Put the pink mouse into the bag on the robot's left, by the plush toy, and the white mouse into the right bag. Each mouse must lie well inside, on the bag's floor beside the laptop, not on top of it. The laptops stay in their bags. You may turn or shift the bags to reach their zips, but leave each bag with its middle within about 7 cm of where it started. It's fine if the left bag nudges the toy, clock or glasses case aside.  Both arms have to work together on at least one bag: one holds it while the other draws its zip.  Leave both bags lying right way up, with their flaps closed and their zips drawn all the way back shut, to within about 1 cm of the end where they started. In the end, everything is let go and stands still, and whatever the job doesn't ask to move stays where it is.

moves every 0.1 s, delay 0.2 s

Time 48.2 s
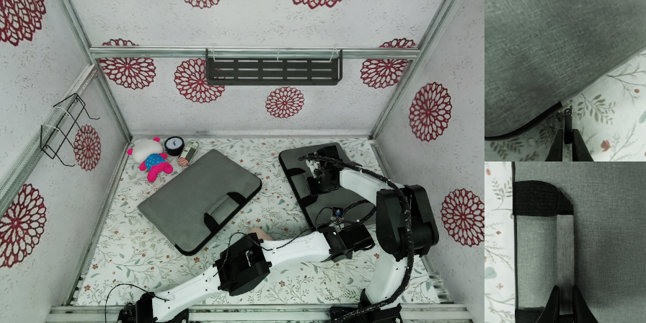C549 R567702393491592538597500523013 L577710343533583545593479470009

R501502497 L511498502497499493492
R501502497 L511498501497499493492
R501502497 L509498501497499493492
R501502497 L507498500497499493492
R501502497499499500526 L507498500497499493516
R501502497499499500526 L507498500497499493516
R500501497499499500520 L506497500497499494513
R501502494497499500500 L499496503499498498500
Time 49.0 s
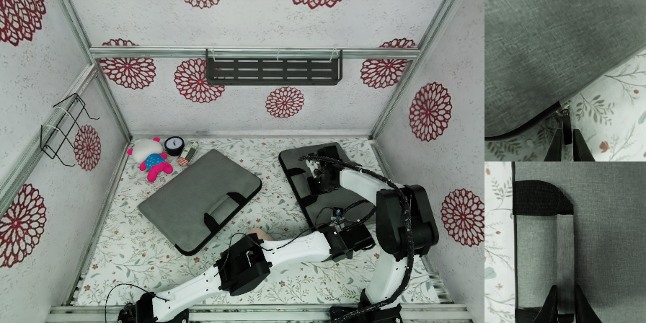C549 R566702394491591540597499524037 L580711342537583542592475470023

R502502492496499500500 L495497504
R502501492496499500500 L493497504500497501500
R499494484493493499500 L494484501502499500500
R497487475489487498500 L496470498503502499500
R487466486495473499500 L483444498506507497500
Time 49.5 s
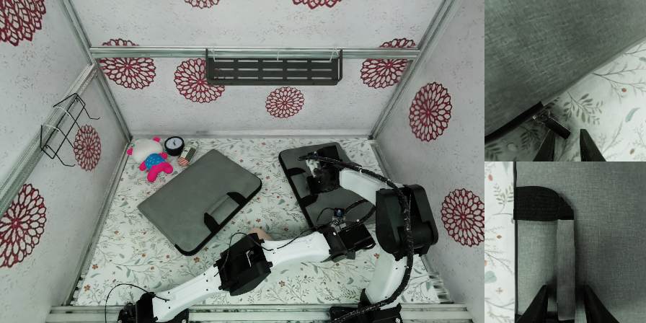C549 R566702394490591540597500524037 L580711342539583541591472471024

R477447501504461500500 L469421498509511496500
R462446519513449503486 L447421506510514498514
R447455527517441505486 L440428519511515497514
R435477528517436506493 L431450526510515500507
R428495525517435505500 L427472527509515504500
